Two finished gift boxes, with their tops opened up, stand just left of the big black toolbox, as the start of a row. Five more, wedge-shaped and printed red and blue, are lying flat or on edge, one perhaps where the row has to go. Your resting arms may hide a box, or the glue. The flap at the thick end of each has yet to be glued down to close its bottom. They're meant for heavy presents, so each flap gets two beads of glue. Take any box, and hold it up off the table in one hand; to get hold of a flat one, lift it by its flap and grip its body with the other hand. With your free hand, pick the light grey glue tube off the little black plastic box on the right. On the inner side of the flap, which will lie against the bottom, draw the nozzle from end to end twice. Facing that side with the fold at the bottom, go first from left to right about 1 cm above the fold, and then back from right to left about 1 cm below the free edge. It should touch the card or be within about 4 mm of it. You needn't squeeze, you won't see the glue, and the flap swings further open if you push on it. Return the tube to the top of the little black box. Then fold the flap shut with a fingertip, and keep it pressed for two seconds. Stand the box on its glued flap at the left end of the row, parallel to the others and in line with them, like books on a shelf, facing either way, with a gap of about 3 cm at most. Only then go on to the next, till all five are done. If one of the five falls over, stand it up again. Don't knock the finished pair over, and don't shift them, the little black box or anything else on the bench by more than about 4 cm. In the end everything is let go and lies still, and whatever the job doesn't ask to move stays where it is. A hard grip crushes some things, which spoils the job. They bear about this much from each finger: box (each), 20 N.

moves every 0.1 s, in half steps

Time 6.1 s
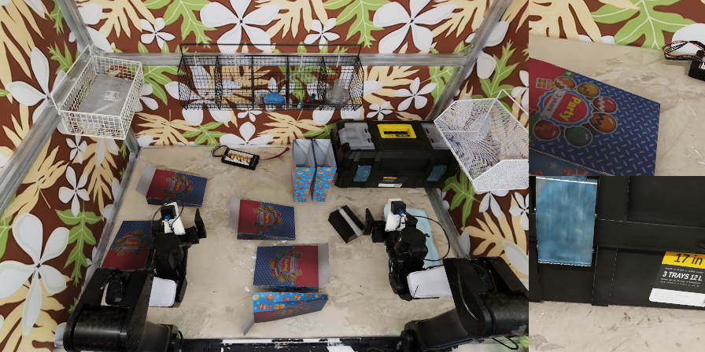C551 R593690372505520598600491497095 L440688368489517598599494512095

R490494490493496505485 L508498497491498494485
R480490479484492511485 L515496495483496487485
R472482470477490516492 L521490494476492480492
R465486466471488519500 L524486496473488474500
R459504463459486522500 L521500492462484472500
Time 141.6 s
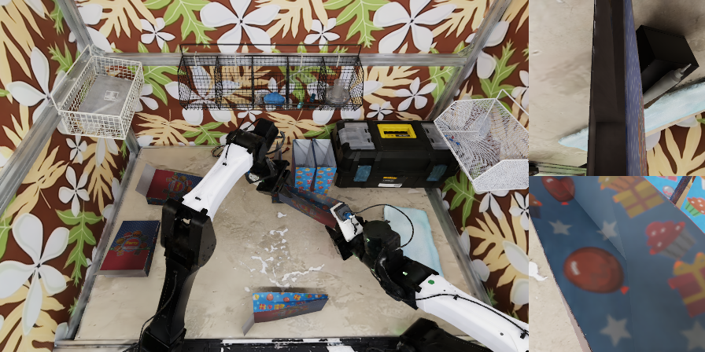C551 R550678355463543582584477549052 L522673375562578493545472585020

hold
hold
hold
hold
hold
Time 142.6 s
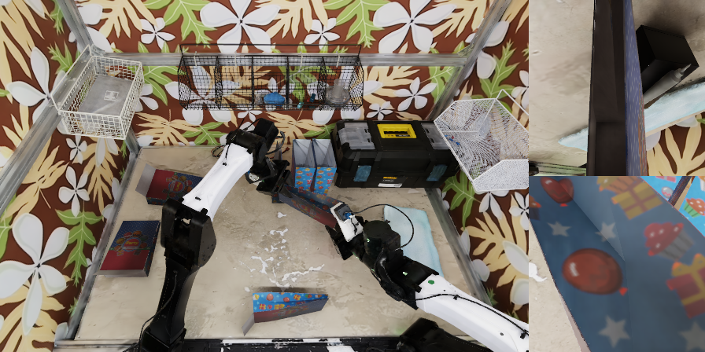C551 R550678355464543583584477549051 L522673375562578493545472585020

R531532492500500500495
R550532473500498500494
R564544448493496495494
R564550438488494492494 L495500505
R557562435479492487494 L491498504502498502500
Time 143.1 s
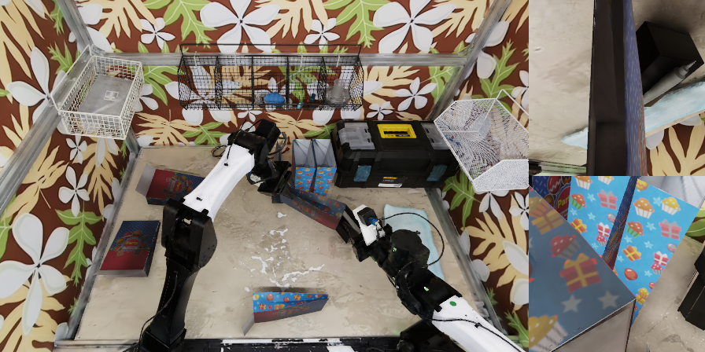C551 R561670351464529589587477543040 L523674374562578492546473585020

R552584438469492485495 L488496502507500505500
R534598449463490484500 L478488500519504513500
R519602460459490485500 L464478500531506523500
R507604470457490485500 L449468501542508531500
R508596476457492489500 L443450498548510532500
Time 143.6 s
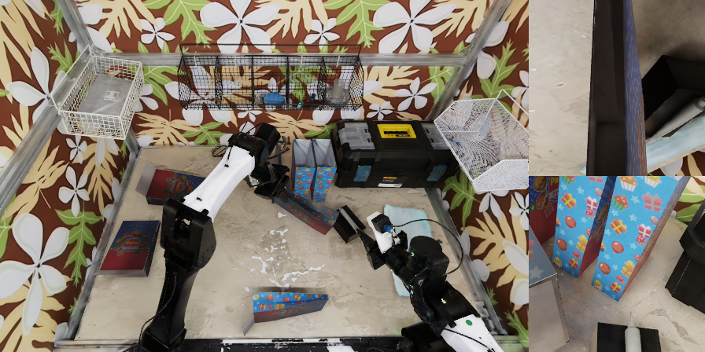C551 R567672347463533587586477546037 L519677373553585495552473581020

R509584480462494491500 L439438499555512533500
R509572484464496492500 L436438503555512533500
R505560485468494493500 L433444510555512535500
R506556489471496495500 L432450516555514535500
R506556489471496495500 L431450521557514534500
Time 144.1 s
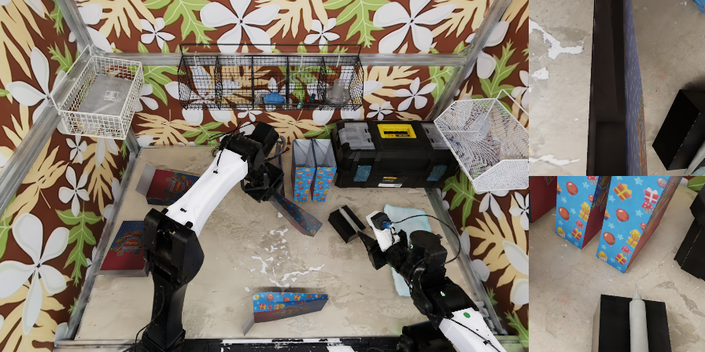C551 R569677348463541583586480548037 L509672371536593512566466567020

R506558489469496495500 L429446523557514534500
R506556491469496495500 L430442527559514532500
R506556491471496495500 L432438530561516532500
R506556489471496495500 L433440534561516532500
R506556489471496497500 L434438540561516532500
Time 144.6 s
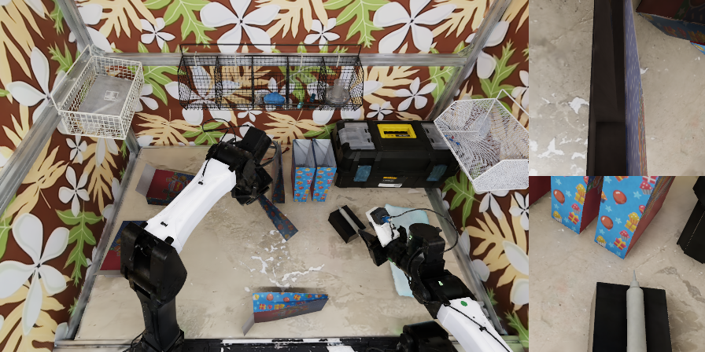C551 R571679351464547581586482549037 L497669371521593530580466549020

R506554491471496497500 L435438548561518532500
R505554493471496497500 L438438552561518532500
R503554491471496497500 L441440557561518534500
R503554491471496499500 L440440564561518534500
R504554491471496499500 L446442575561518534500
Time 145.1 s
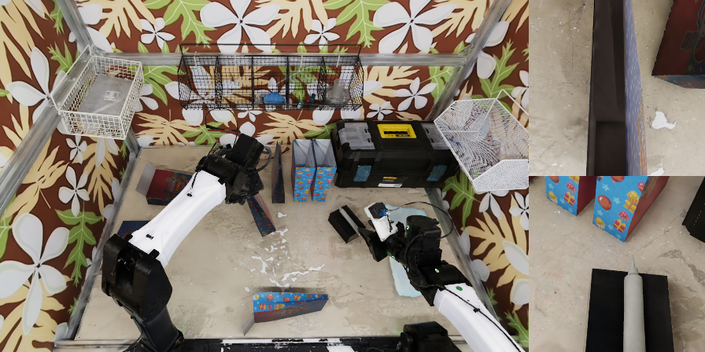C551 R572683354464554576586486550036 L489668375510587549592473527020

R507550493471496499500 L456442581561518534500
R505548493473496499500 L472450594559518534500
R503548491473496499500 L486454604559518536500
R502550487473496499500 L505462609553516533500
R502550487473496499500 L520482610546512530500
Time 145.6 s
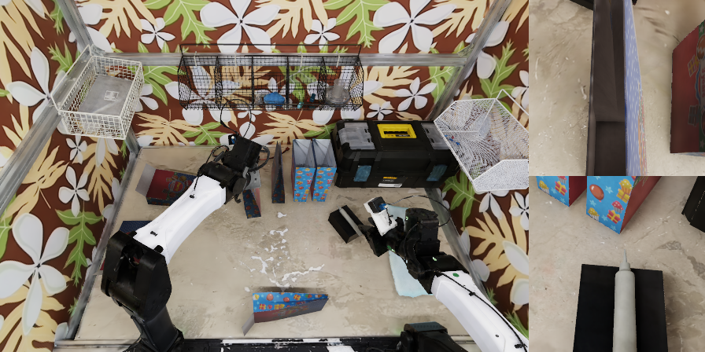C551 R573685357465558574586489550036 L488669388504575566599488507020

R501548486474496501500 L527496605538508530500
R503548485474496501500 L537494595534504522500
R503550485472496501500 L542480586535502514500
R501548484473496499500 L535462571534500506500
R501548482473496499500 L524472555529496503500
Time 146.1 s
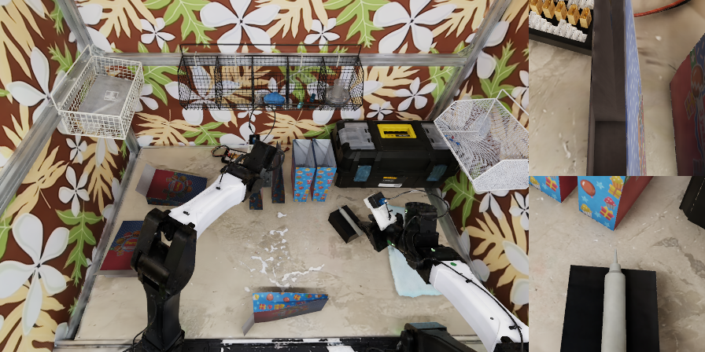C551 R574686360465560572586491550036 L495679399501570571600501498020

R500550478473496499500 L518480544524494500500
R502552477472498501500 L517488540520492500500
R502550475472498501500 L508486535518492499500
R502550475472498501500 L507492527516492499500
R502550475472496501500 L502496522514492499500
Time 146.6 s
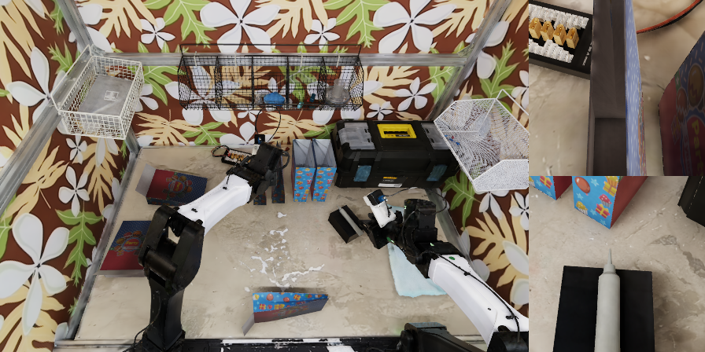C551 R575686362465562570586492550036 L498680403501567575600501498020

R502552475472496501500 L502500520512492500500
R501552471472496501500 L499498516510492500500
R501550471472496501500 L497502515510492500500
R501548471472496501500 L497508515508492501500
R501550473472496501500 L498512513508492501500
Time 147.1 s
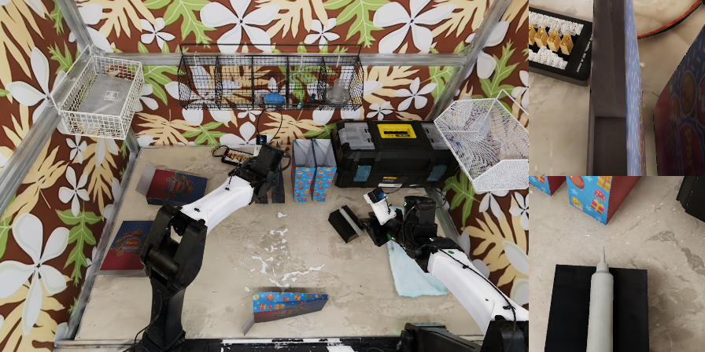C551 R576687363465564568586493550036 L500681404501565576600501498020

R499550472472496501500 L498516513506492501500
R498550468472496501500 L496514511506492501500
R498548468474496501500 L494512509504492501500
R498546466476496500500 L492510510504494501500
R498546466476498500500 L491510508502494502500
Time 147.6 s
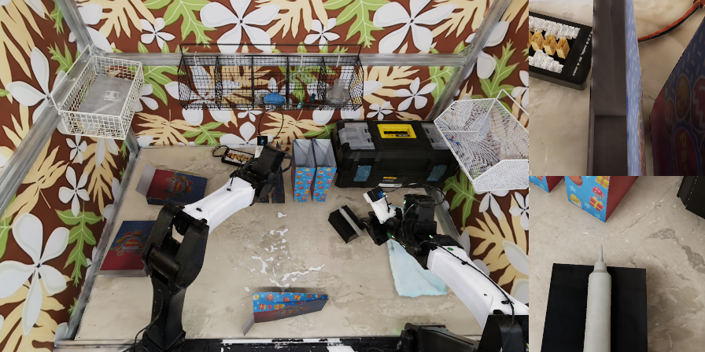C551 R576688364465565567586494551036 L500681404501564577600501498020

R498546466476498500500 L491510508502494502500
R498542468478498500500 L491510508502494502500
R499536472482498501500 L491510508502494502500
R500524478486498501500 L493510505502494502500
R499518484490500502500 L494510503
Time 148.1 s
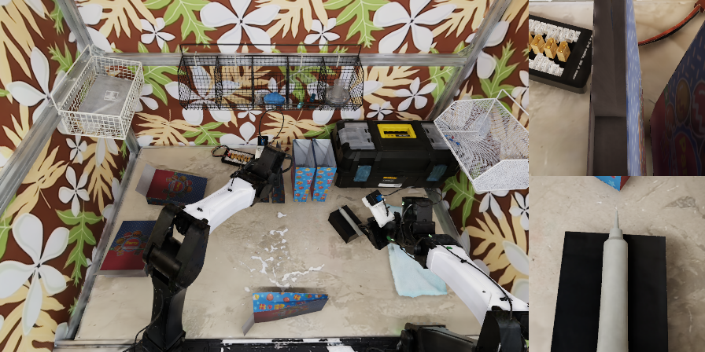C551 R576692360464571561585499552036 L501681404500563578600501499020

R498514490494500501500 L494510503
R499508494 L494510503
R499506496 L494510503
L496510501
L496510499
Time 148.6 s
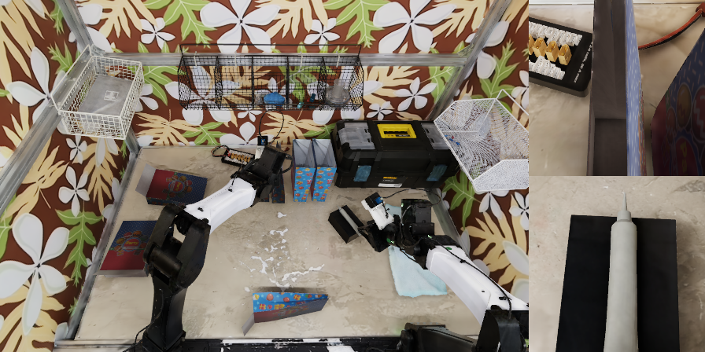C551 R576694359464572559585500552036 L501681405499562579600501500020

L496510499
R500496502 L496510499
R500496502 L496510499
R500496502 L496510499
R500496502 L496510499
R500496502 L496510499
L496510499
R500496502 L496510499
R500496502 L496510499
R500496502 L496510499
R500496502 L496510499
L493506493496500501540
L488502490496500501540
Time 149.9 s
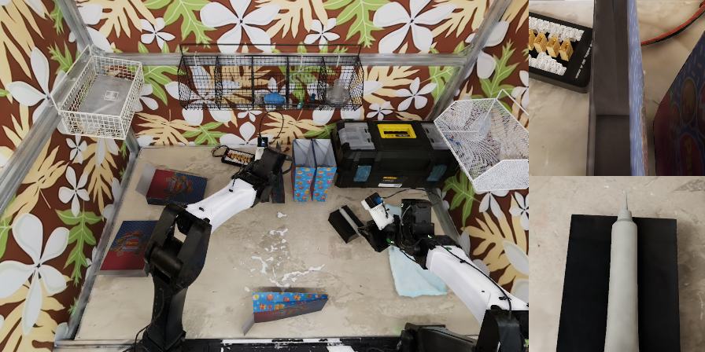C551 R576694359464572559585500552036 L500684404498563577600502501047

L483478473498500500540
L485438460506500497519
L486404444509500494511
L487366429515500491500
L493364452518500489500
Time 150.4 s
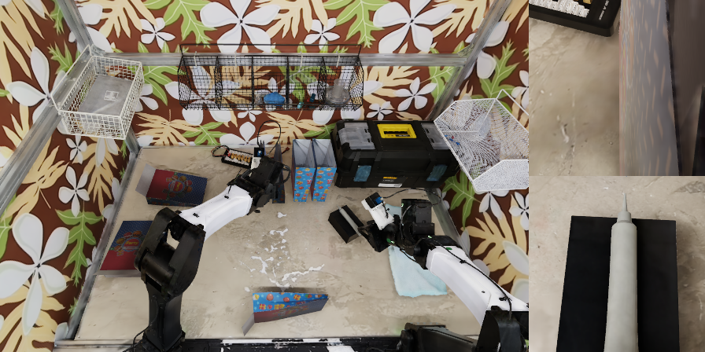C551 R576694359464572559585500552036 L496685395496568573600506500078

L501380449513510494500
L502408445502520502500
L507430426494532509500
L515430416488542510500
L528430408488550510500
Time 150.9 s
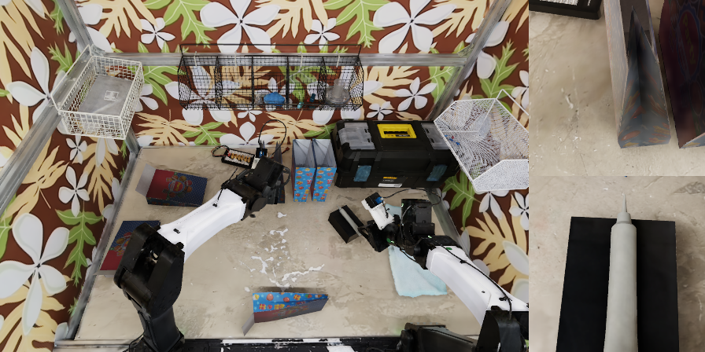C551 R576694359464572560585500552036 L497677384502572570599510488078

L532434405486552511500
L533442401486554513500
L535446398484554513500
L525446424491540508500
L525446424493538505500
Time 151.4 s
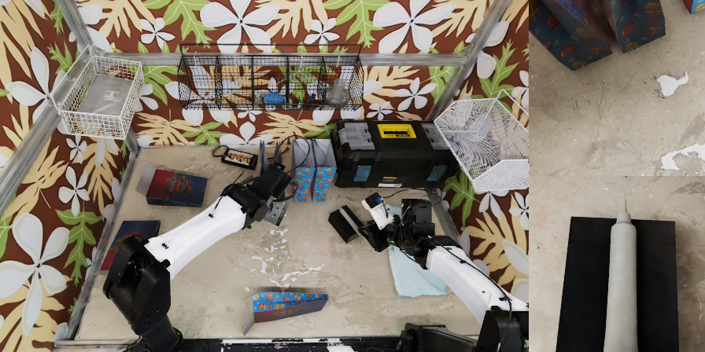C551 R576694359464572560585500552036 L503677367510582556590517460078

L527440422492540503500
L525434435496534499500
L532432427496536499500
L533432425496538499500
L528434432497534496500
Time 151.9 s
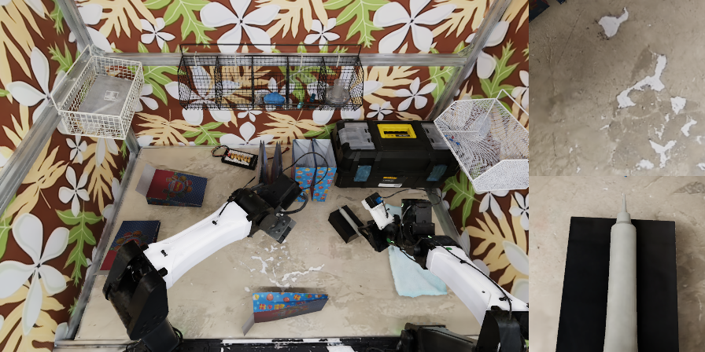C551 R576694359464572560585500552036 L508678354513588545579519441078

L531436425495536497500
L531438421494536499500
L528436432495532497500
L531442423491536497500
L530450419490536500500
